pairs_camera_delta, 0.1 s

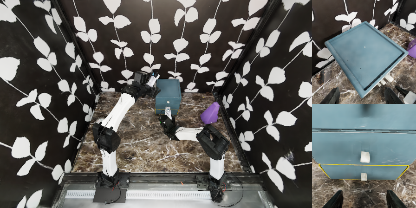R 85 86 965, 5 -46 88, 100 3 -4, 60. L -2 -102 840, 56 -14 82, 75 51 -42, 60. Camera 907, 1 -62 -78

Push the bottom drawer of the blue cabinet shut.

done
